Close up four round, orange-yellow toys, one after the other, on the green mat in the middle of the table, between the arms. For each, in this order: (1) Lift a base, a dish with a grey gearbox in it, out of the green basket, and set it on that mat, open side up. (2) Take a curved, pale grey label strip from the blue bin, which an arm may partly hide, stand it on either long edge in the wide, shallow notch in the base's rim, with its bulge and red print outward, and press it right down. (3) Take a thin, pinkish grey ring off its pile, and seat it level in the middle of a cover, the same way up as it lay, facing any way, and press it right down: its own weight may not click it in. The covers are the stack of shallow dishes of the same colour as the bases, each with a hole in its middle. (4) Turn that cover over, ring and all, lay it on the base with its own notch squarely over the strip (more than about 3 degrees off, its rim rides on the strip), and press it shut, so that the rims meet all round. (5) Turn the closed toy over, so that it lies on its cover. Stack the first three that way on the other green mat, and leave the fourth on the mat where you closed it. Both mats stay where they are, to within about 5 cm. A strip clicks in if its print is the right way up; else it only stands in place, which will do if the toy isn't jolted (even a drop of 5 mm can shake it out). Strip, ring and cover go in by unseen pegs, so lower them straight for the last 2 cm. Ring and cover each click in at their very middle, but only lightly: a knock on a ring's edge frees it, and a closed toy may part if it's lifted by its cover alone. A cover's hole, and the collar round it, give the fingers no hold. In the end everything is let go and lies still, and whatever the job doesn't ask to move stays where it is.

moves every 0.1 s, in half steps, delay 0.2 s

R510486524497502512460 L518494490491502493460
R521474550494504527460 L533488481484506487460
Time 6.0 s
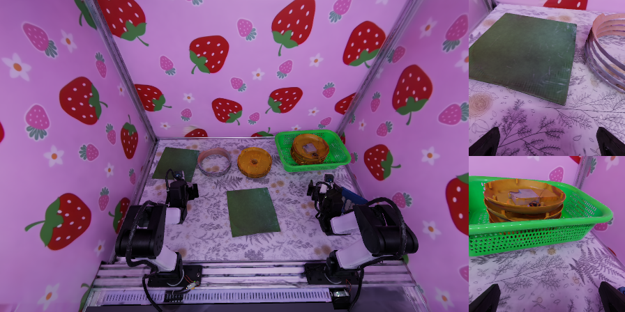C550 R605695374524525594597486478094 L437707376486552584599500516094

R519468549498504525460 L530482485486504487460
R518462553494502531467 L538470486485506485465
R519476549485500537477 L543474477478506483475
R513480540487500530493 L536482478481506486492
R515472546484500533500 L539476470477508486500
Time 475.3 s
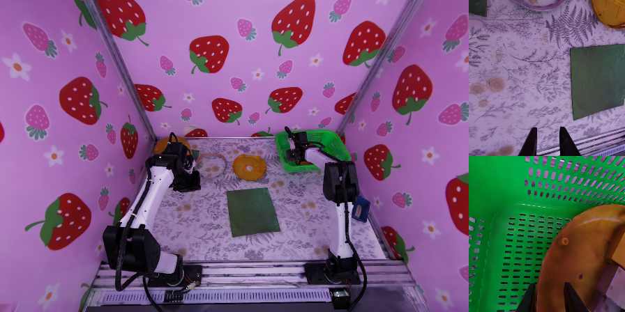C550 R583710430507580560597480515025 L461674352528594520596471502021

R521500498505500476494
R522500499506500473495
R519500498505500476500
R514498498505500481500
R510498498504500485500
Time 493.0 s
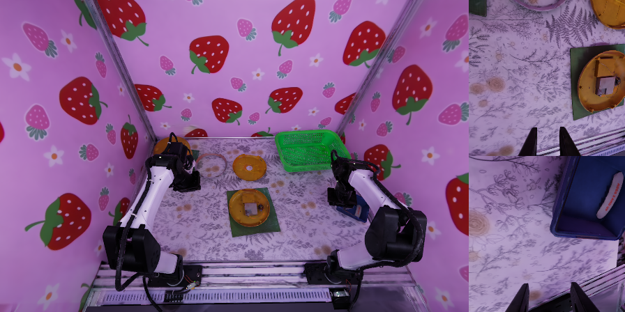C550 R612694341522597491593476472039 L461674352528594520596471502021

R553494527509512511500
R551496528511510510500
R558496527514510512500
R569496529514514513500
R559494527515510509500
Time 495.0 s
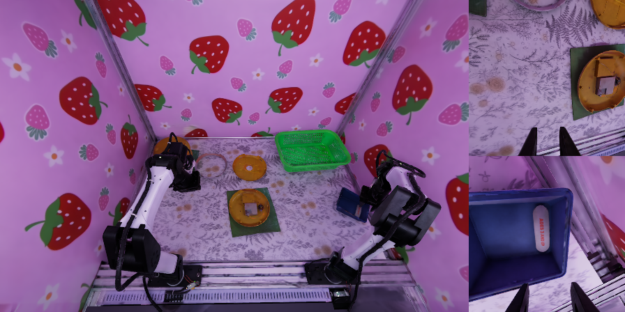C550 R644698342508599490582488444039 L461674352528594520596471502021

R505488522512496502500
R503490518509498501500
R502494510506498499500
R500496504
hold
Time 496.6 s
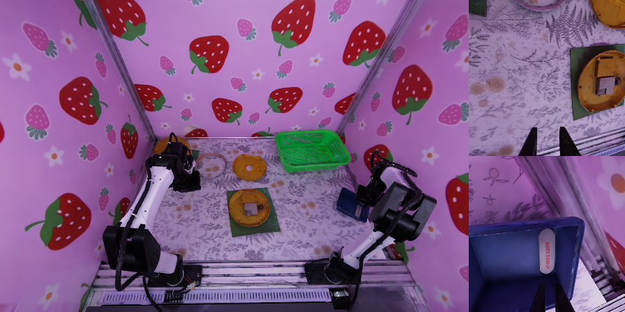C550 R647704347512599493584486447009 L461674352528594520596471502021

R504536489495502498500
R502536488493502499500
R502534488493502499500
R501536487493502499500
R500532485491502499500
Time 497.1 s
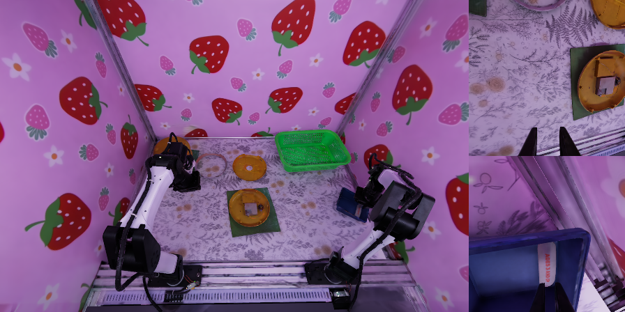C550 R647708348514599494583485447009 L461674352528594520596471502021

R500532485491502499500
R502532484491502499500
R502532484491502499500
R501528482491502499500
R499524483491502499500
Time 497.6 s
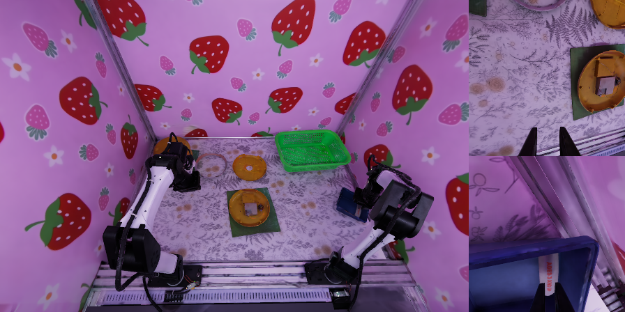C550 R648711348514599494583485447009 L461674352528594520596471502021

R499520483491500499500
R497520482491502499500
R497520482491502499500
R497520482491502499500
R498516486494500501500
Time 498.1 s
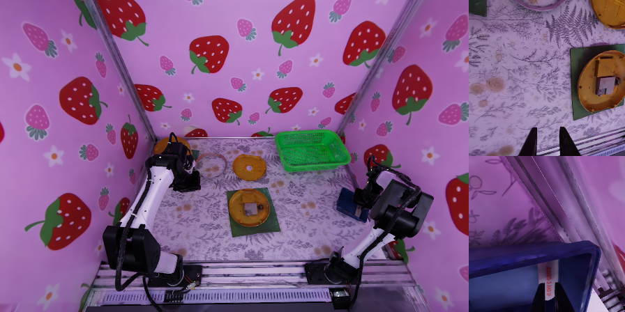C550 R648712348515599494583485446009 L461674352528594520596471502021

R499508492
R500502496
R500502496
R500502496
R500502496
R500502496
R500502496
R500502496
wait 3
R498500496498500501516
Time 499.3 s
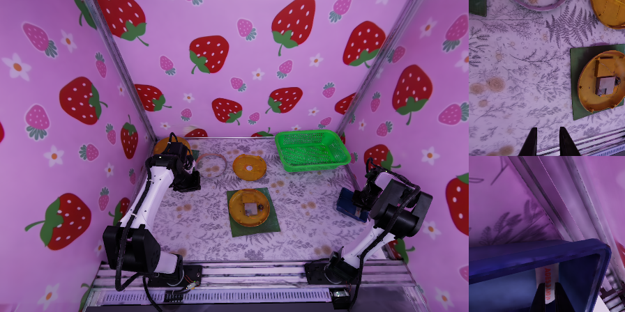C550 R648714347515599492583483447009 L461674352528594520596471502021

R499500498498500501516
R494502501499500503509
R492502501
R493500505
R493500505
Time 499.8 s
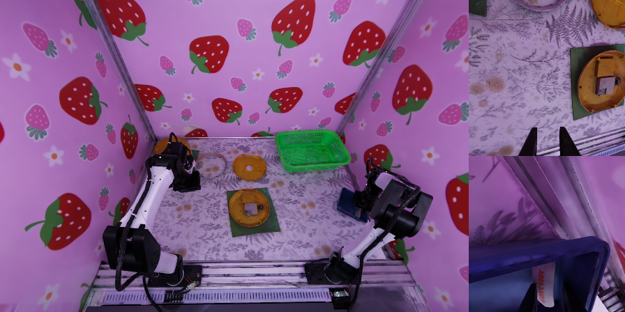C550 R648714346516598491583482447024 L461674352528594520596471502021

R492498506
R492498506
R493496505
R494496507
R494496507
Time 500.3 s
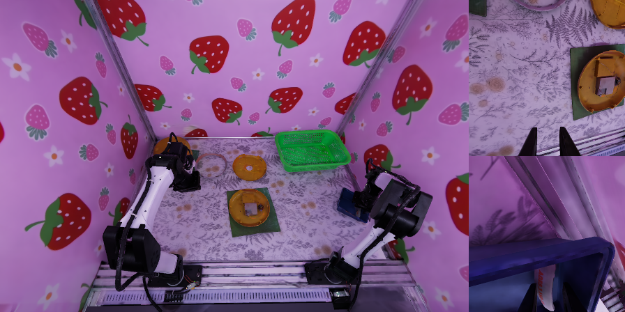C550 R648714346515598490583482447024 L461674352528594520596471502021

R494496507
R494494507
R496494506
R499478507
R501462508
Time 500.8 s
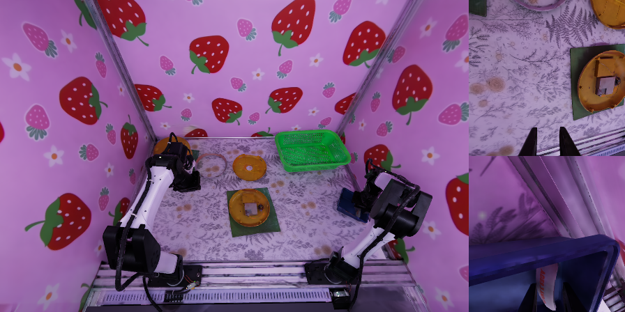C550 R647714345515598490583482447024 L461674352528594520596471502021

R501440508507500506509
R501424506512500512509
R498408501518500521506
R497394497522498525500
R495416493517498519500
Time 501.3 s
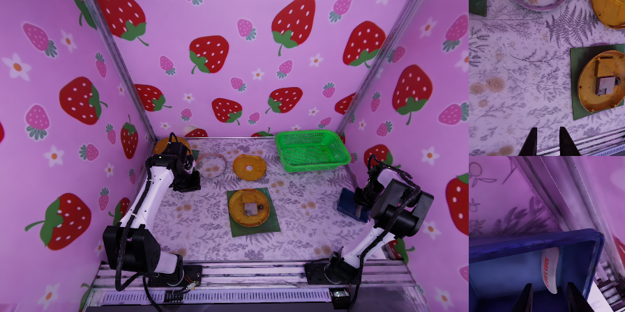C550 R647708347510599492583487446033 L461674352528594520596471502021

R489446494512494512500
R485474491506494508500
R489484496504494505500
R497484499504496500500
R500484500506496498500
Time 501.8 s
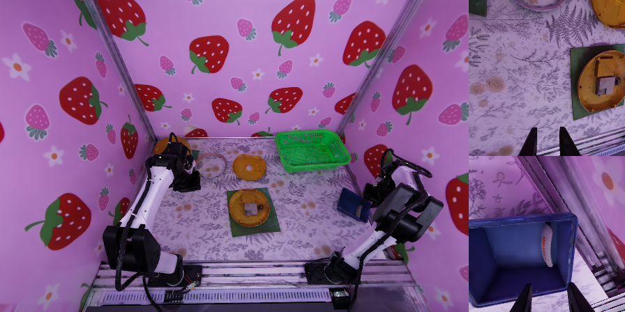C550 R648698347500600498583499444034 L461674352528594520596471502021

R503484501506498498500
R503486501
R501492502
hold
hold
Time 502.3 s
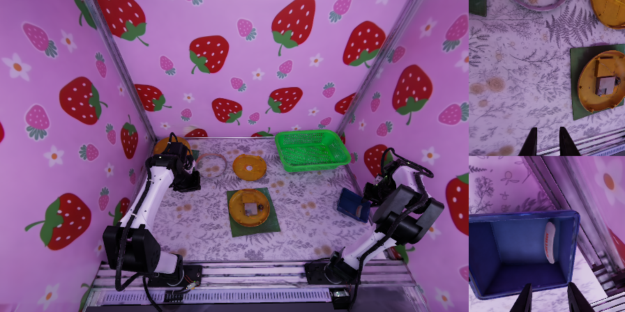C550 R647696347500600500584500446034 L461674352528594520596471502021

hold
R504518498498500496484
R506538498495500493484
R507554497494500492491
R509562496493500490500
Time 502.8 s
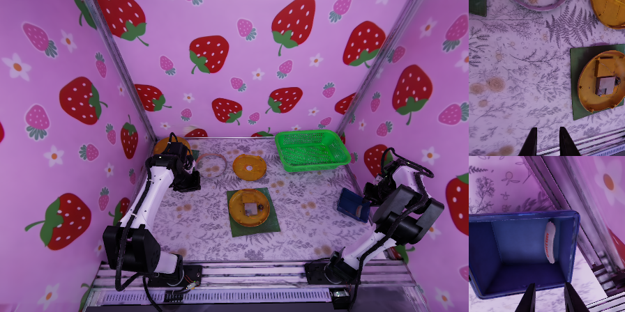C550 R647697347500600500584500446023 L461674352528594520596471502021

R511560500493500490500
R511556504496500491500
R511554504495500493500
R507554501496502495500
R504546500494502496500
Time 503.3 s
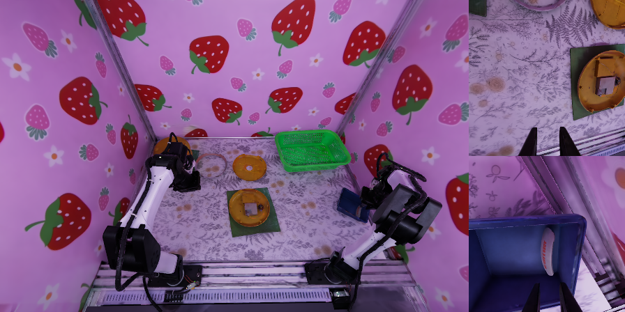C550 R647704346504600499584497446019 L461674352528594520596471502021

R502544499494502496500
R503542501495502498500
R501542497493502499500
R500542496493502499500
R498542496493502499500
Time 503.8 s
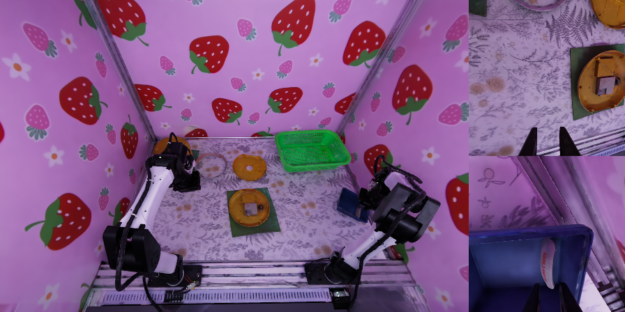C550 R648708347505600500584495447019 L461674352528594520596471502021

R498540496493502499500
R498536496493502499500
R499534494493502499500
R499534492493502499500
R497534493493502499500
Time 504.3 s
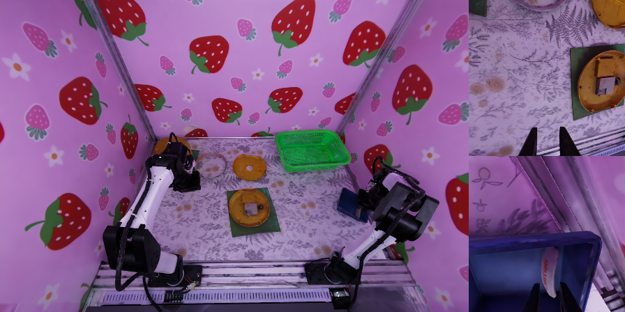C550 R648710347506600500585495447019 L461674352528594520596471502021

R497532493493502499500
R499530494493502499500
R499528494493502499500
R499526494492502501500
R499528492492502501500
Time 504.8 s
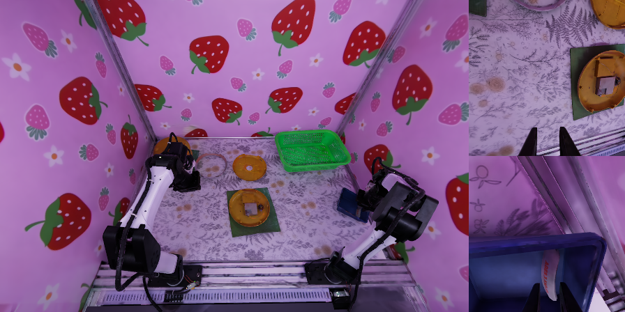C550 R648711347506600500585495447019 L461674352528594520596471502021

R499524492494502501500
R498512496
hold
hold
hold
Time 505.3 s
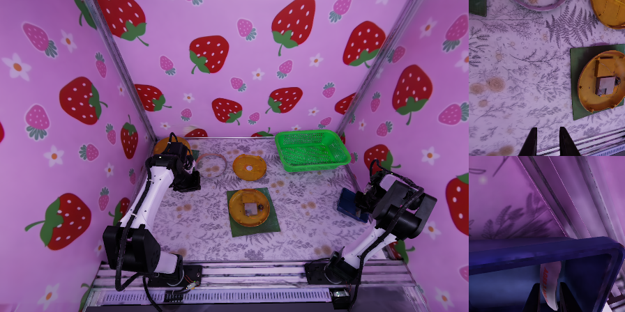C550 R647714346505600497584494446019 L461674352528594520596471502021

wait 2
R497500503
R493500505
R492500506
R492500506
R494500502500500500493
R496500502500500500493
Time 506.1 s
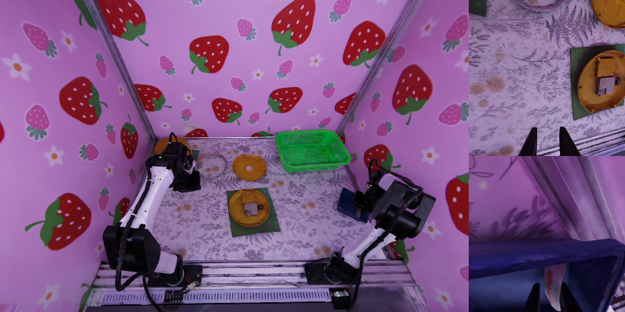C550 R646714347506600497584493446019 L461674352528594520596471502021

hold
hold
hold
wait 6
R500500500500500500488
R500500500500500500488
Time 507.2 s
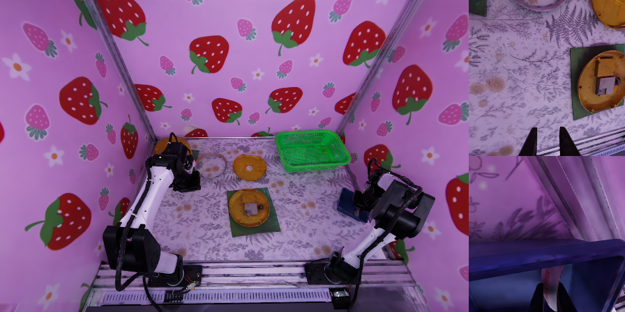C550 R646714347506600497584493446012 L461674352528594520596471502021

R502502499500502500492
R503502497498502501493
R503504497498502501493
R501504497498502501493
R503502497
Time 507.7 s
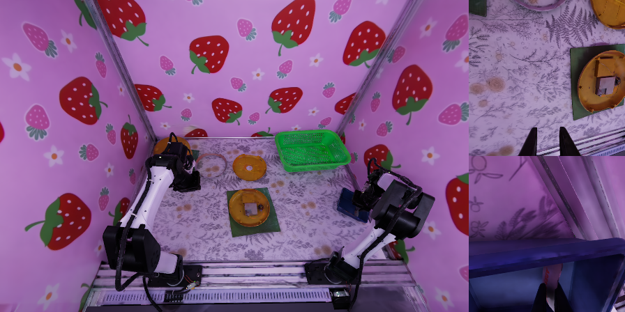C550 R646714347506600497584493447008 L461674352528594520596471502021

R503504497
R503504497
R503502497
R503504497
R503504497
R503504497
R503502497
R503502497
R503504497
R503504497
R501504497
hold
R502498499
R501494497
R502490499
R499488498
R499488498
R499488498
R499488498
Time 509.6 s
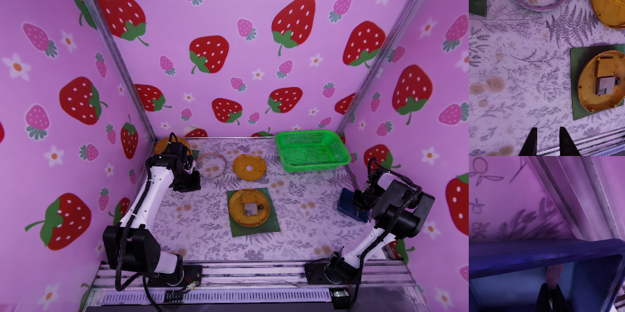C550 R646714348506600497584493446004 L461674352528594520596471502021

R499488498
R500488500
R502490504
R502492506
R502492504
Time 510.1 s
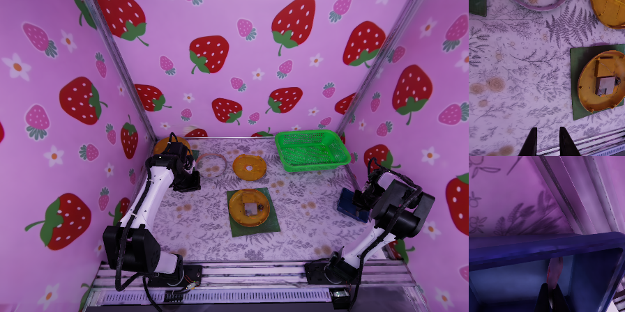C550 R645713347505600495584493446004 L461674352528594520596471502021

R502492504
R501494502
R501494502
R501494502
R501494502
R501494502
R501496502
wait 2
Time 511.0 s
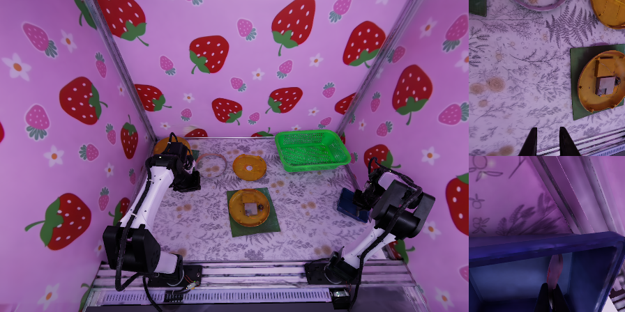C550 R646712347506600496584493446004 L461674352528594520596471502021

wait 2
R497472503
R492442506
R493440505
R480434504500494500497
R461438501495490504497
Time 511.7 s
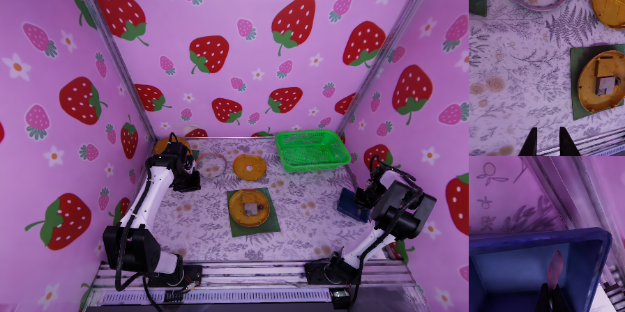C550 R646709348506600496584493446004 L461674352528594520596471502021

R436444504491476504497
R424446506491468504497
R435464500491470504497
R434470498490468502497
R431474497490464502497
